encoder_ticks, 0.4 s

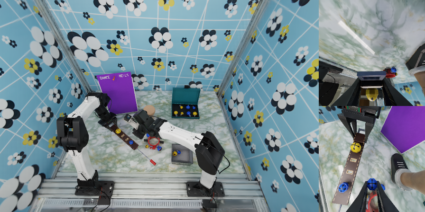R joints 54 102 81 -27 -2 -12, 286 92 164, 36 56 -75, 89 -45 10, 20. L joints -2 113 96 -85 17 -52, 322 247 115, -23 -28 -93, 79 -62 -1, 40. Camera -110 -53 880, 63 1 -78, 1 -100 0
2660,3212,2970,1744,2027,1917,20,2030,3335,3135,1083,2238,1456,40

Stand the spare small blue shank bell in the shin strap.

2735,3221,2942,1943,2113,2092,0,2030,3335,3135,1083,2238,1456,0
